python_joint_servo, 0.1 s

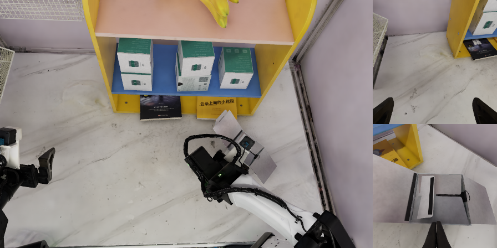R joints 39 80 45 -41 51 73, 276 -240 115, 61 -51 -61, -65 -76 -1, 0. L joints 14 38 42 -36 20 12, 257 304 243, 87 -14 -48, -16 -99 0, 94. Camera -4 -15 950, 42 -8 -90, -3 -100 8
right.servo_j([0.684, 1.398, 0.791, -0.717, 0.897, 1.278])
right.gripper.move(0.000)
left.servo_j([0.250, 0.667, 0.738, -0.628, 0.357, 0.204])
left.gripper.move(0.094)

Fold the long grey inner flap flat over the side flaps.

right.servo_j([0.757, 1.352, 0.665, -0.758, 0.975, 1.425])
